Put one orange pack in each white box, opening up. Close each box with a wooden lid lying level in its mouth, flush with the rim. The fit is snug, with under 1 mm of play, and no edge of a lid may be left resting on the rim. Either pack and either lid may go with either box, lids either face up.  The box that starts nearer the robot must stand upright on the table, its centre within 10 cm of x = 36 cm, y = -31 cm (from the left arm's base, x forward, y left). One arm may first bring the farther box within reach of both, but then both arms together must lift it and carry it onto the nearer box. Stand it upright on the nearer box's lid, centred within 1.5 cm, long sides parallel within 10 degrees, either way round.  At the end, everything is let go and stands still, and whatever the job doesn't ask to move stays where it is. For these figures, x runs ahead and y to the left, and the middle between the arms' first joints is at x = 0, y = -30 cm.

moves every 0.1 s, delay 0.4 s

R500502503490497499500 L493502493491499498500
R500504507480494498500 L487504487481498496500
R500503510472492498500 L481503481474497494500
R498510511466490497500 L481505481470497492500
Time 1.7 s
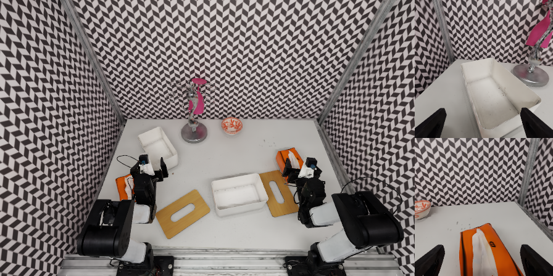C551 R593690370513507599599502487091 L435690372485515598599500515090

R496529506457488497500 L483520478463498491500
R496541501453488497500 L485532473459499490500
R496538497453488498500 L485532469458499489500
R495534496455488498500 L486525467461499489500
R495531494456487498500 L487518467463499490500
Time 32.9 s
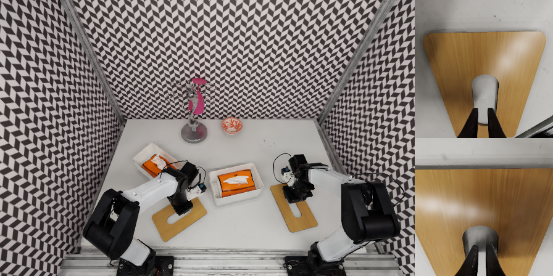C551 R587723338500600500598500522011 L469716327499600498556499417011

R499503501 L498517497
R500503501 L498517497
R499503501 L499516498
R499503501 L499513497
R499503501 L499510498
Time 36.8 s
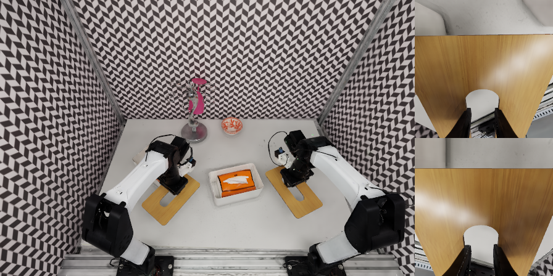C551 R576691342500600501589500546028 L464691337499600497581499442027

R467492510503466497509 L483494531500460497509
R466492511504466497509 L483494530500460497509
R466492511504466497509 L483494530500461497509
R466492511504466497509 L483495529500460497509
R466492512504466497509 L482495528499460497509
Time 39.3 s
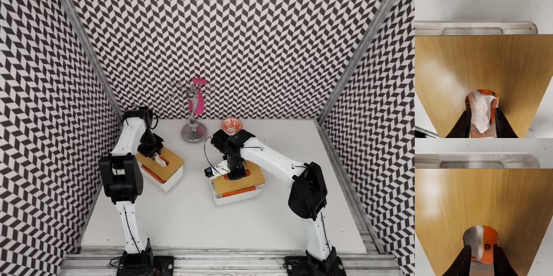C551 R523696354503600507477494597028 L439695379508600501562494578027

R499498501501500501509 L500501501500500500509
R499498501501500501509 L500501500500500500509
R499498501501500501509 L501500499500500500509
R499498501501500501509 L500501500500500500509
R499498501501500501509 L500501499500500500509
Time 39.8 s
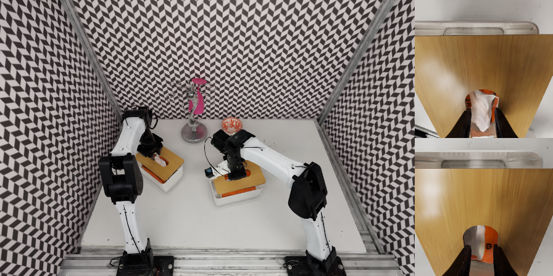C551 R523696354504600507477494597028 L438695379508600501561494579027

R499498501501500501509 L501501499500500500509
R500498500501500501509 L500501499500500500509
R500499500500500500509 L500501499500500500509
R500501499500500500509 L500501499500500500509
R501503499499500499509 L500500499500500500509
R501503499499500499509 L500499500500500500509
R501502499499500499509 L500499501500500500509
R501502499499500499509 L500499501501500500509
R500504498499499499509 L499500501501500500509
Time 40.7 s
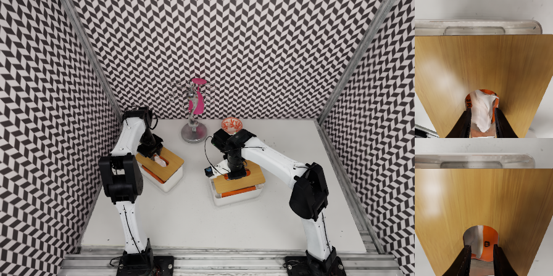C551 R523694354502600508477493597028 L438696378508600500561495579027

R500506497499499499509 L498502500502501499509
R499507497499499500509 L498503500502501499509
R499508497500499500509 L497503500502501499509
R497506498501499501509 L496499502504501499509
R497504498501499501509 L496498502505502499509
R495501498502499502509 L495497501504502499509
R494499498502500502509 L494497501503502500509
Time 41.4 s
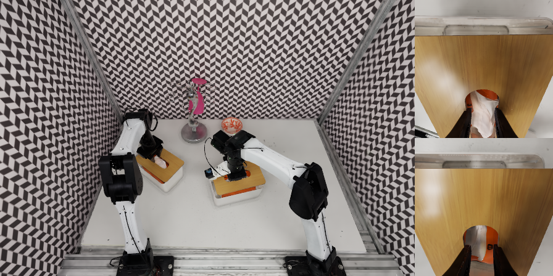C551 R523696353503600507476494597028 L438698378509600499561495579027

R496498499502500502509 L495497501502501500509
R497497500501500502509 L497497500502502500509
R498497500501501502509 L498496500502502501509
R498497500501501502509 L498496500502502501509
R498497500501501502509 L498496499502501501509
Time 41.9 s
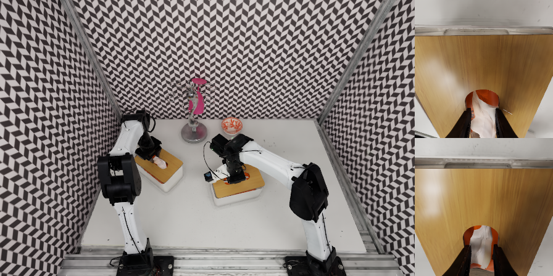C551 R522699352504600507474494597028 L437699378510599502561492579027

R498497500501501501509 L498496499501501501509
R498497500500501501509 L498496499501501501509
R498498500500500501509 L498496500501501501509
R498498500500500501509 L499496500501501500509
R499498500500500501509 L499496500501500500509
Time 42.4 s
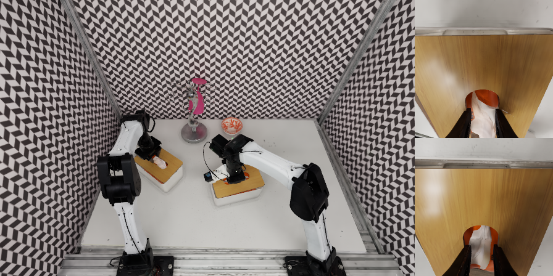C551 R522699352503600508475493596028 L437699378511599502561492579027

R499498500500500501509 L499497500500500500509
R499498500500500501509 L499499500500500500509
R499499500500500501509 L500500500500500500509
R499500500500500500509 L501499500500500500509
R499500500500500500509 L501500500500500500509
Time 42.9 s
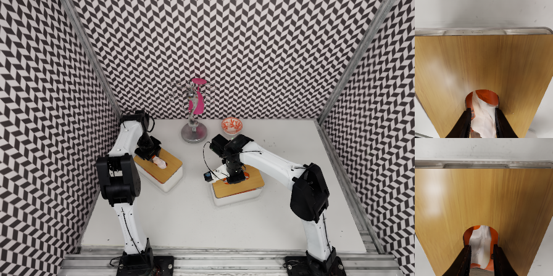C551 R522698352503600508475493597028 L436698378511599503562491578027

R499500500500500500509 L501500500500500500509
R499500501500500500509 L501500500500500500509
R500500501500500500509 L501500500500500500509
R499501500500500500509 L499500500500500500509
R499502499500500500509 L498501501500500500509
R498502498500500500509 L497502501500500500509
R498503497500500500509 L496503501500500500509
R497504496500500500509 L495503501500500500509
R497504495499500500509 L493504501500500500509
R497505494499500500509 L493504501500500501509
R496505493499500500509 L492505502500500501509
R495506492498500500509 L492505502500500501509
R495506492498500500509 L490506502499500501509
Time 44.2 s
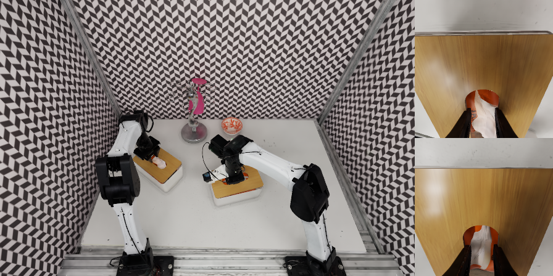C551 R521698351502600509475492597028 L435698378511599503562491578027

R496507492497500500509 L490506502499500502509
R496507492497500500509 L490507502499500502509
R496508492497499500509 L490507503498500503509
R495508491496499500509 L489507503498500503509
R495509491496499500509 L488508503498500503509
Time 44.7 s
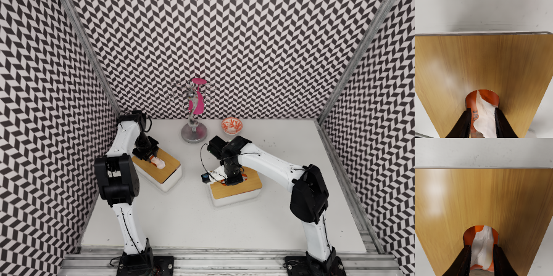C551 R519698350502600509475492597028 L434698378511599503562491578027

R495510491495500500509 L488511503497500504509
R495510490495500500509 L489513503497500503509
R494511490494500499509 L491514503496500503509
R494512490494500499509 L492515503496500502509
R494512490493499499509 L491516503496500503509
